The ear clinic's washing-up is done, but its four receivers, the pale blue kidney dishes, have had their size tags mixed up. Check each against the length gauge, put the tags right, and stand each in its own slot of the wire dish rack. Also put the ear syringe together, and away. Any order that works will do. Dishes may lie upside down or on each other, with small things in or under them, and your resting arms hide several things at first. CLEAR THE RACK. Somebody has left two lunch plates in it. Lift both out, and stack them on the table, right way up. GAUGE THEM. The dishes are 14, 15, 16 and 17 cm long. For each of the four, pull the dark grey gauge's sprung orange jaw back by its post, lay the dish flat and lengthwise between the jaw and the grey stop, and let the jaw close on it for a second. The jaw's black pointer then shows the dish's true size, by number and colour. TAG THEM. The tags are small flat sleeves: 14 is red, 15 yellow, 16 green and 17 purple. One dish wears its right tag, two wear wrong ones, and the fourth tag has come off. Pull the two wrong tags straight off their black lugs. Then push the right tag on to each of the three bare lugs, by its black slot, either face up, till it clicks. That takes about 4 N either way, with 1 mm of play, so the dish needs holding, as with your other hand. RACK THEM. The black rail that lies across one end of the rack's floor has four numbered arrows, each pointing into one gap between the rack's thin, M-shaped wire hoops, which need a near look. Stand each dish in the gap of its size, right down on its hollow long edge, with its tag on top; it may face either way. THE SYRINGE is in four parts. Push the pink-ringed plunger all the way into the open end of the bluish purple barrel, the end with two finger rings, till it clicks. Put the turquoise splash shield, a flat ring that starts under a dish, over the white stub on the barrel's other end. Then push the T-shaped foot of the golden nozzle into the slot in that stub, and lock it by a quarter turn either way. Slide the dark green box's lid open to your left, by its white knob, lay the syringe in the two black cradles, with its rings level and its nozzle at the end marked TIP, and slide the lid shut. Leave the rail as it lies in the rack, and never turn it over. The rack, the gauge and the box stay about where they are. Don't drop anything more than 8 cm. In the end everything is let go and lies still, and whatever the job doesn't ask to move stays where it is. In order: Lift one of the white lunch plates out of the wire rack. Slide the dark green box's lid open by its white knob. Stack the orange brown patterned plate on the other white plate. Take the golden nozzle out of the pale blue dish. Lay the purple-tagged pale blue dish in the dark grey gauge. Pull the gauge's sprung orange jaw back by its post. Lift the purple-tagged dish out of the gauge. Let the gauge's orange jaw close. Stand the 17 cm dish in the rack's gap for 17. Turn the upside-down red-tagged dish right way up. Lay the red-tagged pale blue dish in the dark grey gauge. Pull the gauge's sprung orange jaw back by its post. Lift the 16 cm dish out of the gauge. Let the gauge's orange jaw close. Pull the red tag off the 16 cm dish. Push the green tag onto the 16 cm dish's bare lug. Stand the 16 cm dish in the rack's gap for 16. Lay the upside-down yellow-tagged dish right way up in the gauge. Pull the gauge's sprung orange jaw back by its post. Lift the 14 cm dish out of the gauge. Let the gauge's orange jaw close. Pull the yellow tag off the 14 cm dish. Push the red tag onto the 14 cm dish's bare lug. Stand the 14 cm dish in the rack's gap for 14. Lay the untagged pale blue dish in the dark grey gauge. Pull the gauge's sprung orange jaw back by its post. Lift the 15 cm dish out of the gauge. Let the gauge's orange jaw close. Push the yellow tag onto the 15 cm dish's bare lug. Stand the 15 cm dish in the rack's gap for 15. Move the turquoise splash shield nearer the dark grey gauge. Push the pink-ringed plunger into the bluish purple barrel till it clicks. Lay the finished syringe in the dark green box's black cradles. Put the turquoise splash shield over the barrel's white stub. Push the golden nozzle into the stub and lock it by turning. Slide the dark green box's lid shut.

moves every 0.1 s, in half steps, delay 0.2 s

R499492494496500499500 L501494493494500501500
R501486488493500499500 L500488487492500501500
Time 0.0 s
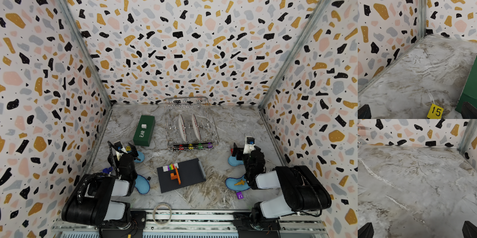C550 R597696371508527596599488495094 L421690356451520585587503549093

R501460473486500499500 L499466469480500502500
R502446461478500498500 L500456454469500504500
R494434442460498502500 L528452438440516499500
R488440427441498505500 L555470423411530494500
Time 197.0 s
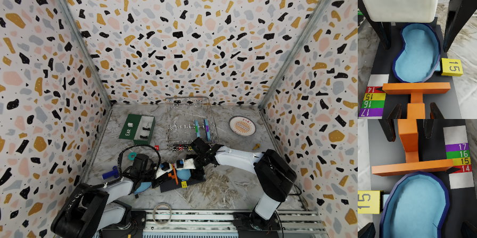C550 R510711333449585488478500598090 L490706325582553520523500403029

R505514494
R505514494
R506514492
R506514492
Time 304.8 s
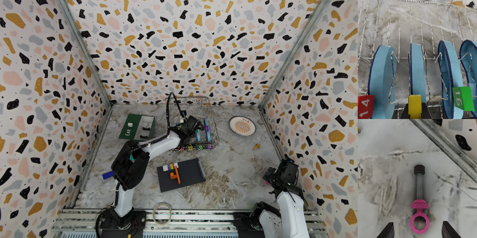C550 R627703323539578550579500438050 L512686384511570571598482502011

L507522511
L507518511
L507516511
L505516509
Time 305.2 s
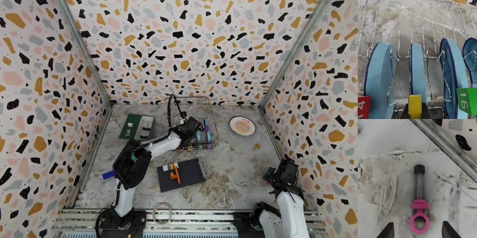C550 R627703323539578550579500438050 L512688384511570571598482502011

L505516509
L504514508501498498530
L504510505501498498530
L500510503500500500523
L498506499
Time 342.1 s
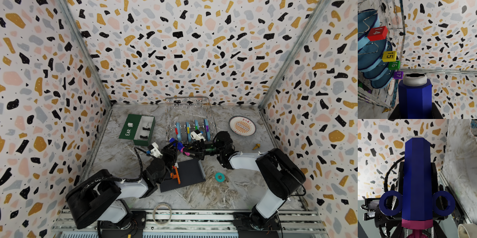C550 R502672340400501492501600503029 L499670353543500590497400501028

R501494496 L497494500
R501494496 L496494502
R501496496 L496496502
R501498498 L496498502
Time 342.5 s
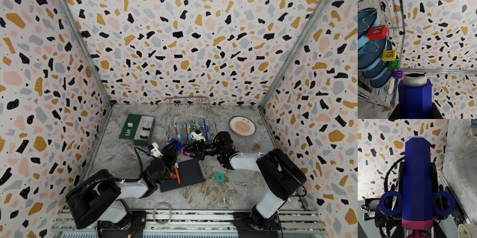C550 R503672340400501493500600503029 L500670353543499590497400501028

L495500504
L495500504
L495500504
L495500504
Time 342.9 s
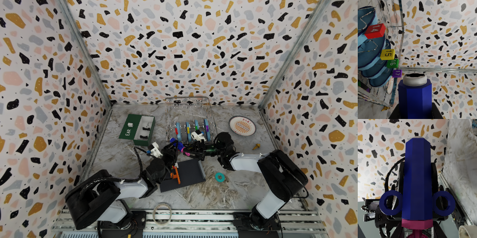C550 R503672340400500495500600503029 L500669353544499590497400500028

L495500504
R500500500500500500517 L495500504
R500500500500500500517 L495500504
R501500498500498500512 L495500504
L488500506500492500490
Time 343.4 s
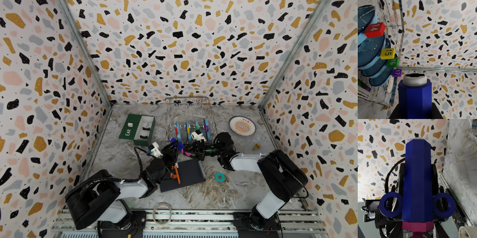C550 R502672340400500496500600503038 L500669352545499589497400501028

L488500506500492500490
L488500506500494500490
R512500494 L488500506500494500490
R519500489 L491500505500494500490
R538500481 L492500504
R557498476501494498500 L493502502
R556496477 L495502504
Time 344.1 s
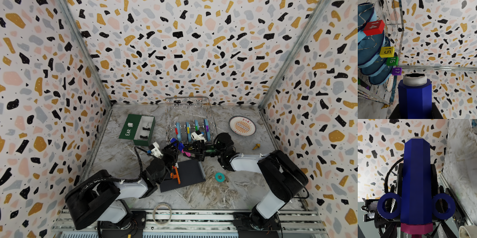C550 R503672339400500495500600503044 L500669352545499589497400500028

R545498482503494500500
R536526483497504488500
R538550487496514476500
R574596476495532441507
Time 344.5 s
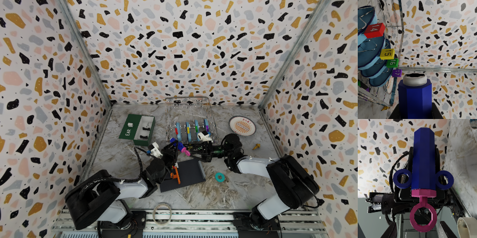C550 R511670337400500496500600505044 L500669353544499590497400500028

R606638468497544409507
R639666448500538379509
R663690427499526352506
R672680426498508339507
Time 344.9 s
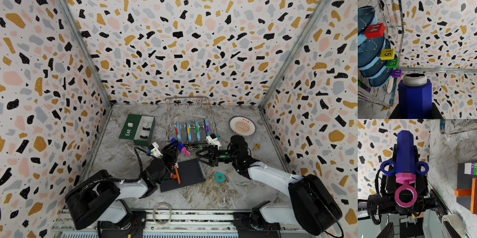C550 R520675335402519511520598509052 L500669353544499590497400500028

R676644429505490334500
R667600445510470341506
R650574454506456352500
R632568461495450369506
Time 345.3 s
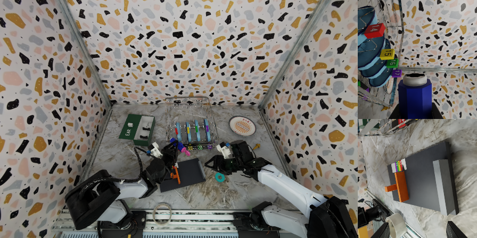C550 R541695331432570522573568509060 L500669353544499590497400500028

R617562467489448380500
R574542476490462419500
R531522489491476453500
R515508494493488477500
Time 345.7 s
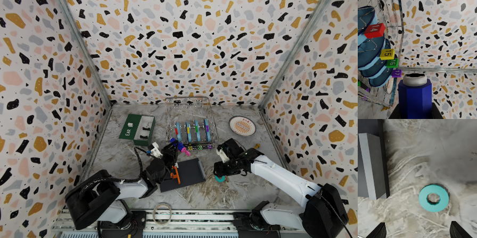C550 R558703328480597514594515531067 L500669353544499590497400500028

R509502495493496487500
R511502489492498491500
R511502489492498491500
R510502487492498491500
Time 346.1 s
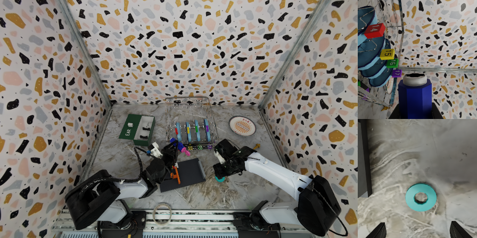C550 R560704329490599513593504537067 L500669353544499590497400500028

R510502487491498493500
R510502487492500494500
R509502489494500495500
R506500492
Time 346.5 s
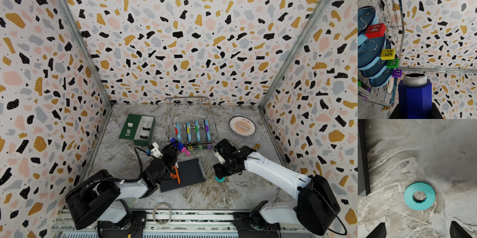C550 R560704328492599512592503538067 L500670353544499590497400501028

R502500497
hold
hold
hold
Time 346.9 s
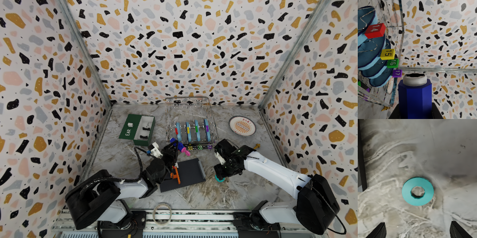C550 R561704327493599509593503538067 L500669353544499590497400500028

hold
R495514506 L506498495509506512490
R491528511503500502500 L511496489517512521490
R488550519506500505500 L527494475536526548490
R487566523508500506500 L539494462553538572490
R491570515506500505500 L548492454570546590490
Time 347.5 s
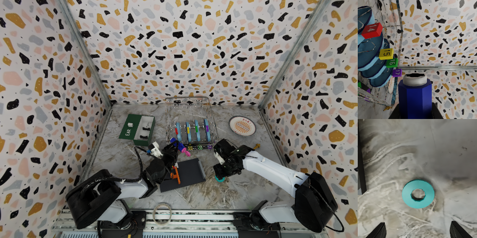C550 R561706328493599510592503538067 L501669352546498589502400496028

R492562514506500505500 L552490449582552597490
R499550504503500502500 L552492446587550593490
R506544495498500499500 L551496444591550588490
R509532492 L549498444595548579490
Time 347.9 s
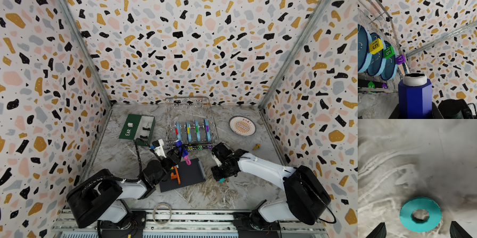C550 R560715330493599511592503538067 L506670346565496576536414464028

R509522492 L545498446599548575490
R506514495 L542498446602546567490
R506512495 L540494445606546559490
R508512493 L539490447608544551490
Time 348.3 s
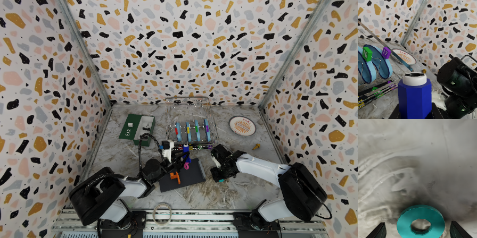C550 R560718330493599510592503538067 L512672340582497557550455426028

R506512492 L538488451607544545490
R504506495 L529482472576530529490
L521478493547518514490
R500500500500500500478 L510482503524508506490
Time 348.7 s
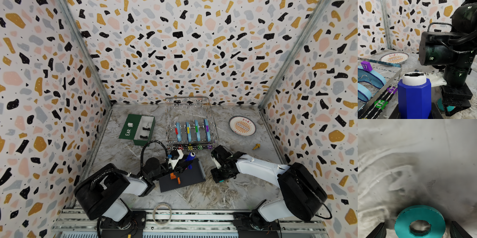C550 R560720329493599510592503538067 L516674334593500536536506407028

R501500498500500500478 L505490506513504503490
R501500498500500500488 L505490506507502501490
R501500498500500500495 L505490506
R501500498500500500495 L505488506
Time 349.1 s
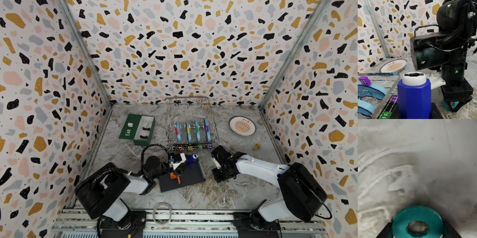C550 R560720329493599510592503538051 L518672333595499531531520407028

R501500498500500500495 L505488506
R504486495498500499505 L504490505
R506470492497500498500 L502496504
R505430484492500497500
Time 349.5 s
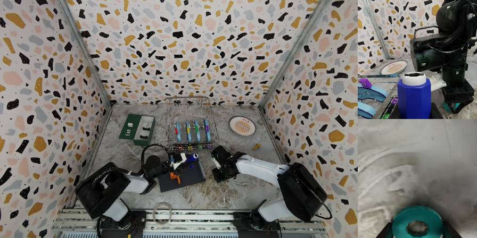C550 R560720329493599510592503538051 L518671333595498531531522407028

R502392481494500498500
R481352488496502505500
R472336481494504508500
R457334477493504512500
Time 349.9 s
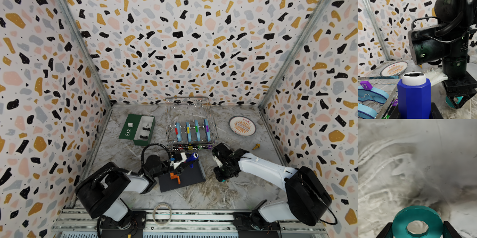C550 R561714327495600507592502538051 L518671333595497531530522407028

R450338476493504515500
R436342481496504522500
R427346486496504525500
R415356492495504529500
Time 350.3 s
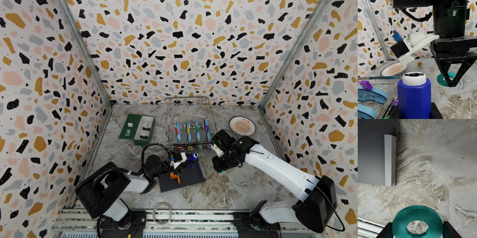C550 R552685330486598512592508539051 L518671333595497531530522407028

R407362493497504530500
R393408501497502536500
R380450511502500540500
R411500510501500528500
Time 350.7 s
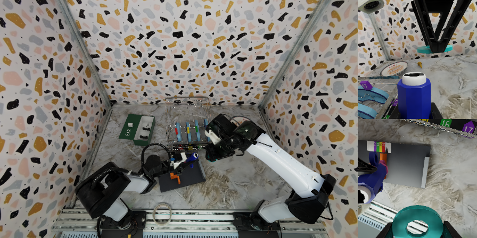C550 R537662332472595517589519541051 L518671333595498531530522407028

R436518514504498518500
R463512512503500512500
R474498510504500511500
R478488508504500511500
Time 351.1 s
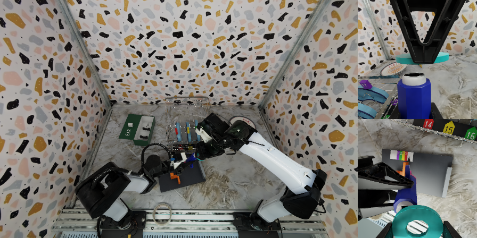C550 R526663333464592516587527542051 L518671334595498531530522407028

R481488505503500510500
R483490502501500508500
R483490502501500508500
R486492502501500508500
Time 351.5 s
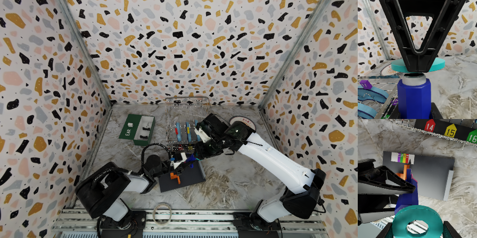C550 R525663334463591517586528542051 L518671334595498531530522407028

R489492501
R493494499
R498496499
hold
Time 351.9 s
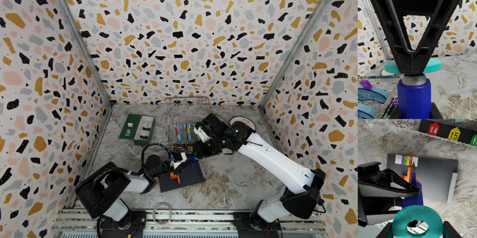C550 R523663334460590518586530542051 L518671334595498531530522407028

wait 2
R498500499
R495502496501498498500
R495500496
R497502498
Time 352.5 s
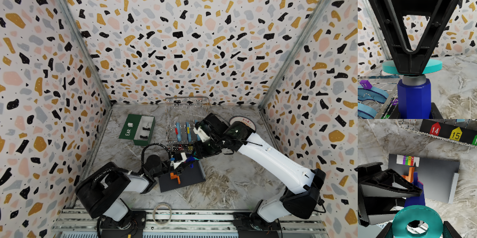C550 R523662334459590517585531542051 L518671334595498531530522407028

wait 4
R499506504500500497500
R496508505498500496500
R495512504
R495514504495500496500
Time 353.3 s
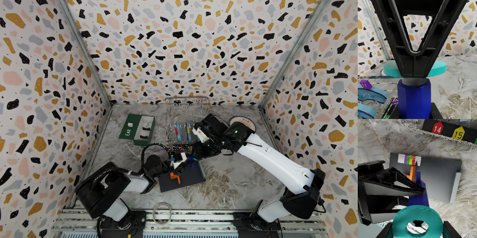C550 R522663333459590517585531543051 L518671334595498531530522407028

R495510504
R495510504497500498500
R498506503
R498502503
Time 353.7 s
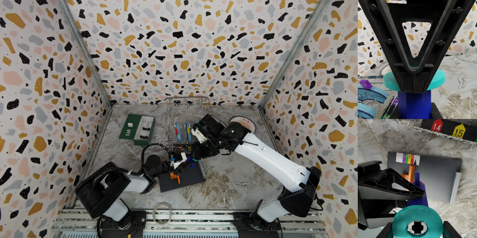C550 R521665333461591515585530542051 L518671334595498531530522407028

hold
hold
hold
hold
L498496499
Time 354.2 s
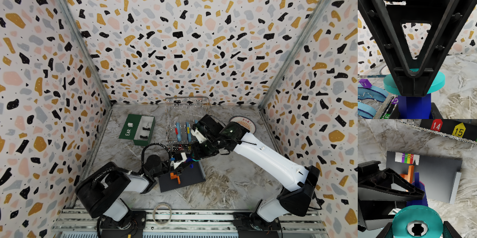C550 R521666334461591515586530542051 L518672334595499531530521407028

L500496497
L500496497
L500496497
L500496497
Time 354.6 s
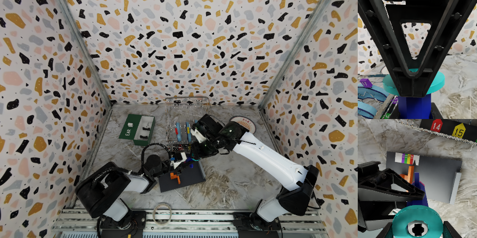C550 R521666334462591515586529542051 L518672334595499531531521407028

L500496497
L500496497
R501500498500500500516 L500496497
R501500498500500500516 L500496497
R501500498500500500510
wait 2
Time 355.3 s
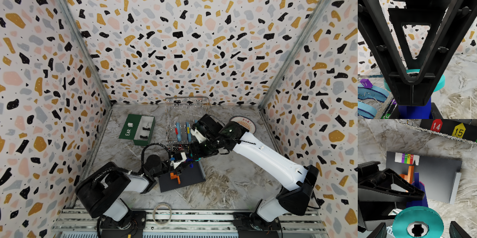C550 R521666334462591515586529542066 L518671334595498531531522407028

hold
R505492496
R512482494500500497500
R524462488498500496500
R535444481496500495500
R535452481495498494500
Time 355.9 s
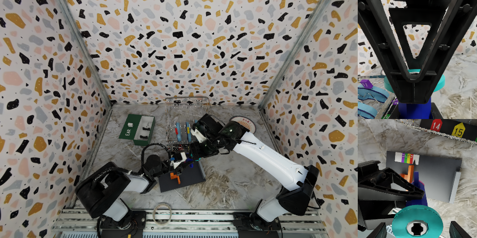C550 R521664334462591515586529542066 L518671334595498531531522407028

R533466480493498492500
R538496499499508492500
R539516518505516491500
R574542548515542487495
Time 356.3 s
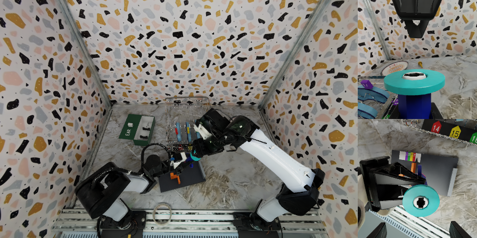C550 R524655332461591515586529542066 L518671334595498531531522407028

R604556571527564485495
R637562591539582482492
R648560603548592481495
R653564603550594478493
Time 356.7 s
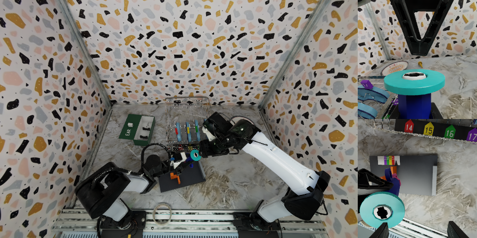C550 R536664336473593524594520526061 L518671334595498531531522407028

R654566602548592477495
R655566597548590477492
R657564594550590475495
R660562591551588474493
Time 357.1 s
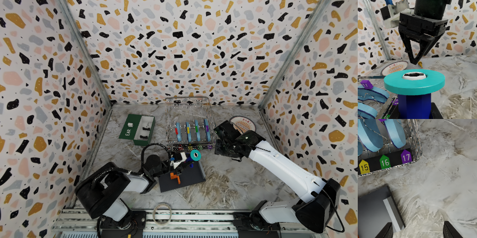C550 R560677347502589545599506485051 L518671334595498531531522407028

R660560591553586471495
R662566588553584468492
R661568582553584465495
R656560576553580465493
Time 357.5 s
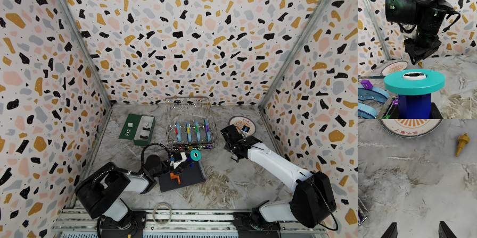C550 R584690358535578553584499446042 L518671334595498531531522407028

R650554568551576464495
R615548538531554471500
R581544510510536477500
R545516497504518485500
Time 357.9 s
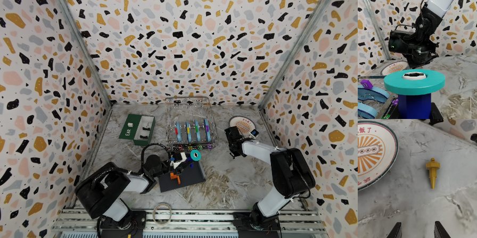C550 R606705368564562545558499419034 L518671334595498531531522407028

R528498496504512488500
R521486499506508489500
R521486496503508490500
R519488495503508490500
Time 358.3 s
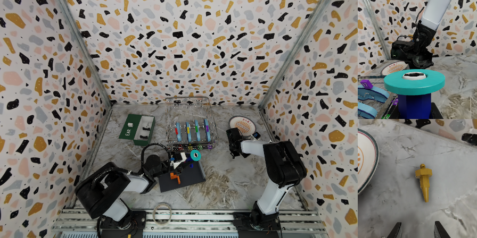C550 R612710369570559540551498414034 L518671334595498531531522407028

R519488495503508490500
R516490495502506491500
R511494496501504493500
R505498496
